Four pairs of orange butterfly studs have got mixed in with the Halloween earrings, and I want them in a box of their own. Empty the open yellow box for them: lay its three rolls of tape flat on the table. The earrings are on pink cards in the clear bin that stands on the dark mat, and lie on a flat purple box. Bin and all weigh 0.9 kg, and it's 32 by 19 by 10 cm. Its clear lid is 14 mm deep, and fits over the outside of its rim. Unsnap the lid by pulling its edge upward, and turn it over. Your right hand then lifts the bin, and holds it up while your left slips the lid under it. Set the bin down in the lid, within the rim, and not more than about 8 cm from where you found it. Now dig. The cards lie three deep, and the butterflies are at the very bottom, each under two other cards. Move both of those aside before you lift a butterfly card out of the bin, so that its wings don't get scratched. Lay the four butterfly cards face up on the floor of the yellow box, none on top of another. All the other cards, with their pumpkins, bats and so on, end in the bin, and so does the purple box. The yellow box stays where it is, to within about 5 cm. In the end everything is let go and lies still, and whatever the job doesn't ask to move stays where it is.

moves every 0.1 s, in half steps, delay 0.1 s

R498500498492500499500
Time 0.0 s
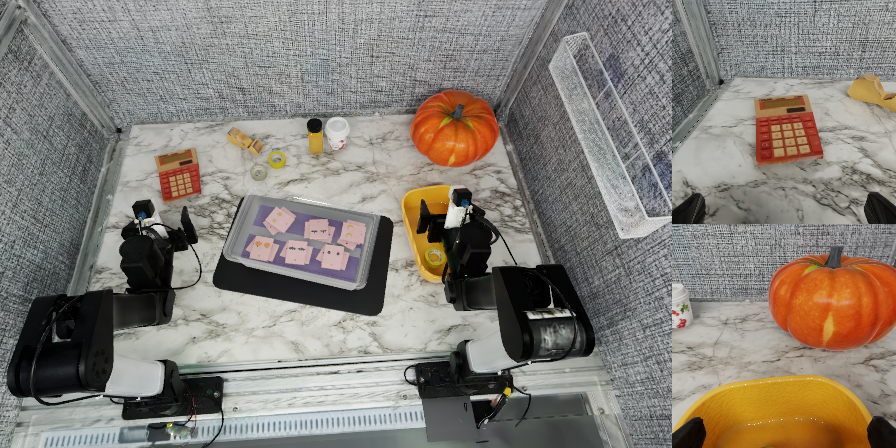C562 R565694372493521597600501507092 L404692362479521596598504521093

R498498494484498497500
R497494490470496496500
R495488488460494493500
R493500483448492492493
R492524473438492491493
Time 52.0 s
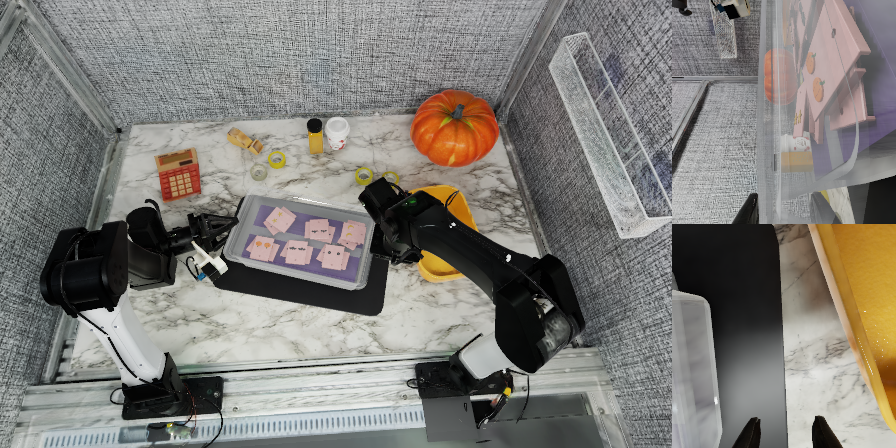C562 R534702341505598519598499479028 L446699356593506537495600497031

L504502494
L502500494
L502500494
L502500496
L502500496
L496500496
L492500497
L486500499
L480498501
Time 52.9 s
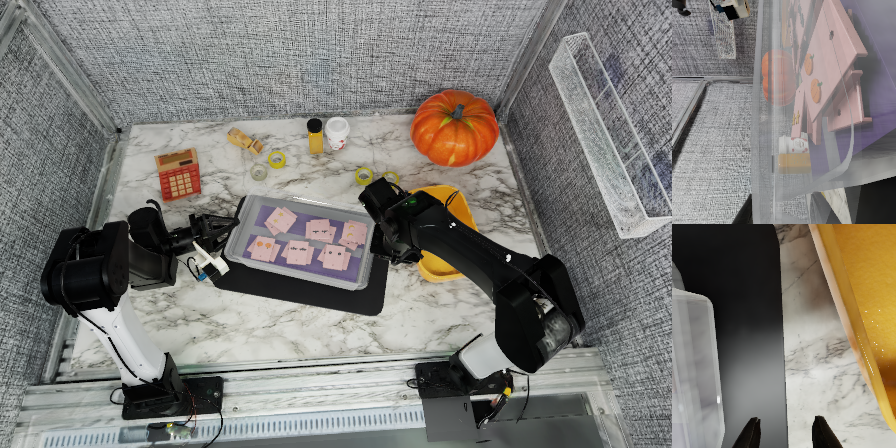C562 R534702341505598519598499479028 L447700356593506536496600495031

L480496502
L481494509
L481492511506500500500
L481490513508498503500
L481490513508498503500
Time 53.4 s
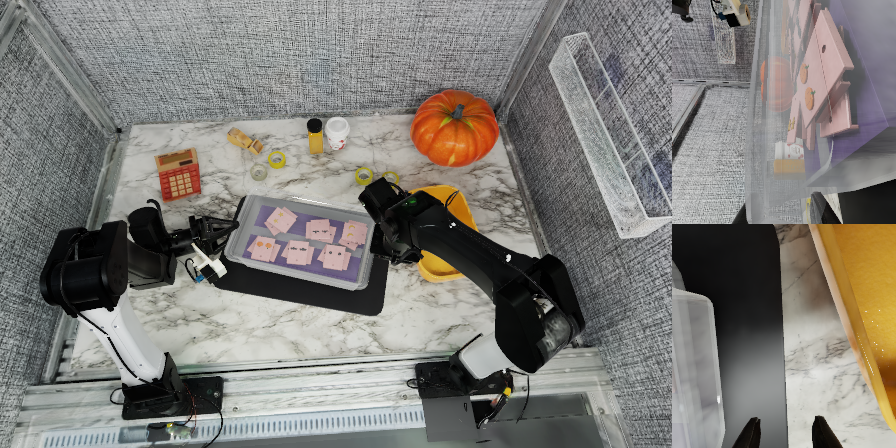C562 R534702341505598519598499479028 L446700354594506533497600493031

L481492513508496503500
L481490515508496503500
L481488515510494503500
L483488515510494503500
L483490515508494503500
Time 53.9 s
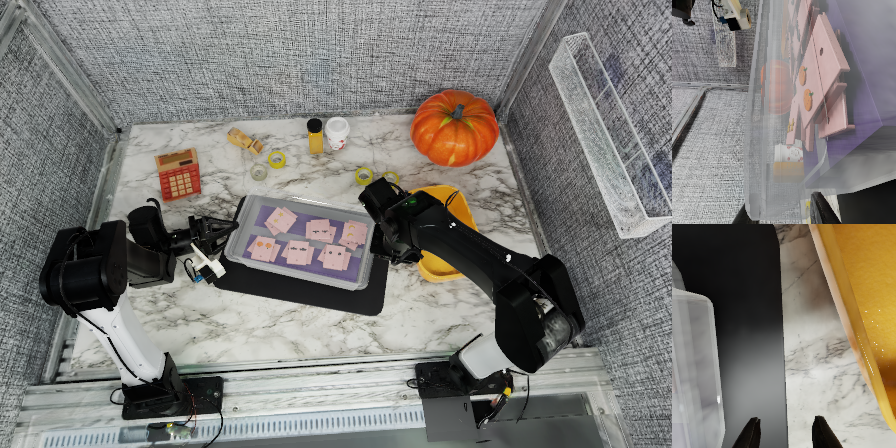C562 R534702341505598519598499479028 L446700354594505533497600493031

L487490513508494503500
L493492510506496502500
L498496504
L500496504
L500496504
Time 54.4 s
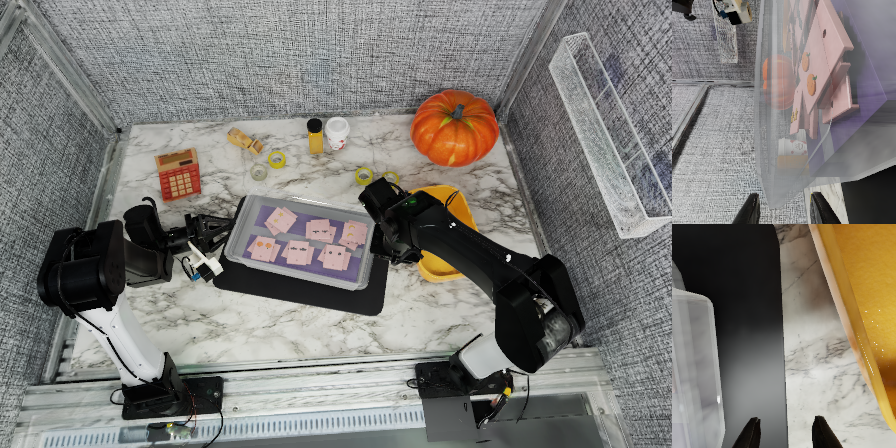C562 R534702341505598519598499479028 L444700356594505534496600495031

L500492504
L500486504
L500474504
L500466502
L500466502
L500468502
L500464502
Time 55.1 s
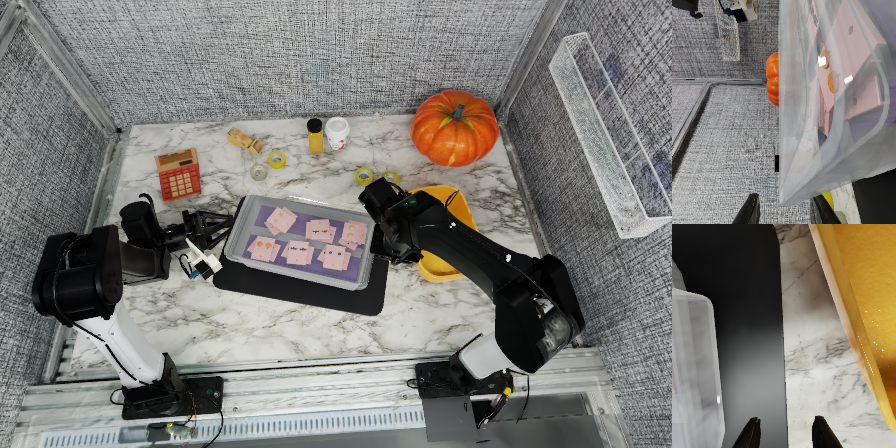C562 R534702341505598519598499479028 L444696356593506535496600494031

L500464502
L500474500
L502486498
L502494498
L502496498
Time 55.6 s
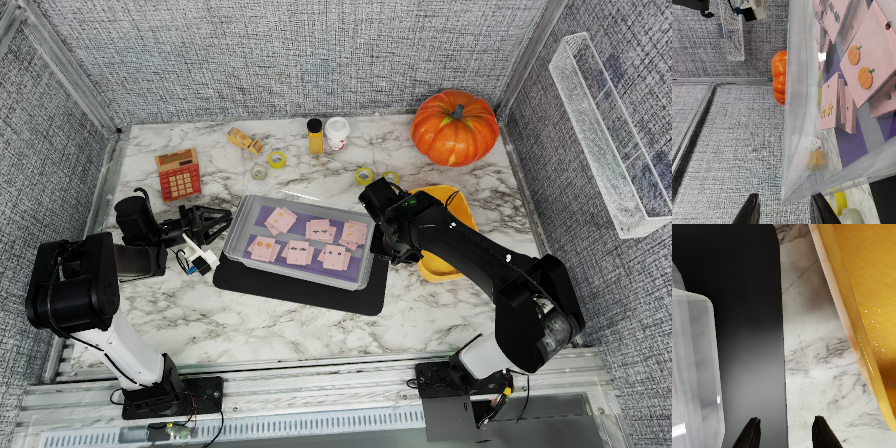C562 R534702341505598519598499479028 L444691356593506536495600497031

L502496498
L502496498
L502496498
L502496498
L502496498
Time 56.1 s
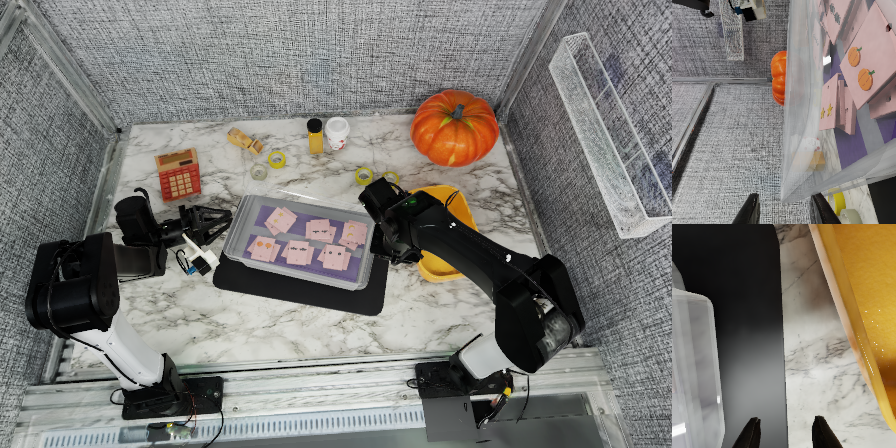C562 R534702341505598519598499479028 L444691356593506536496600496031

hold
hold
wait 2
R496500500 L504500498
R492500499 L508500497
R492500499 L516500495
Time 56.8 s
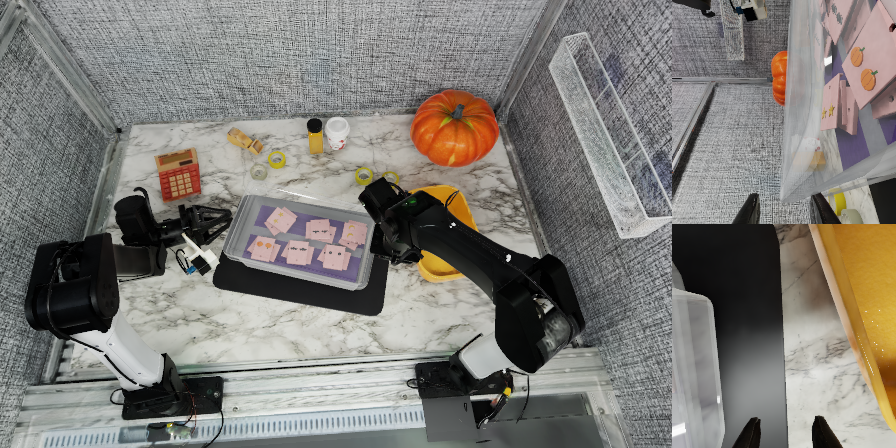C562 R534702341505598519598499479028 L444690356593506535496600495031

R494500502 L521500494
R494500502 L521502494
R494500502 L517506493
R494500502 L514506497
R494500502 L512508497
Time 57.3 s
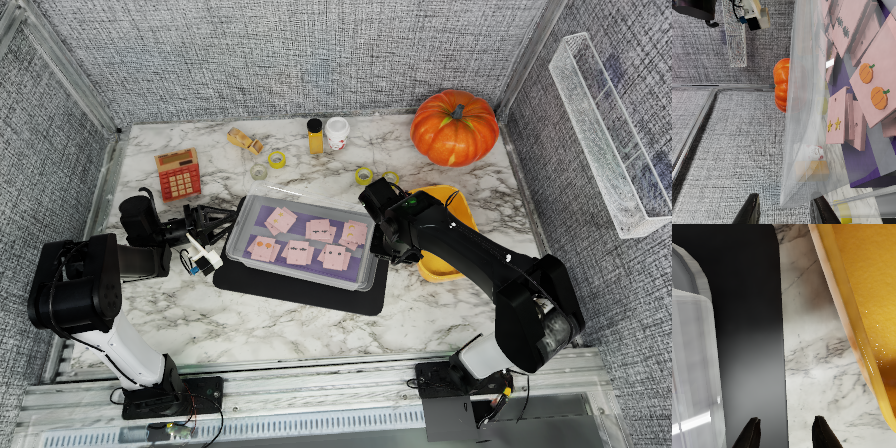C562 R534702341505598519598499478028 L448690355594505533496600496031

R494500502 L512508499
R494498502 L510506499500494502500
R496498502 L510506499
R496498502 L508508499
L504508498
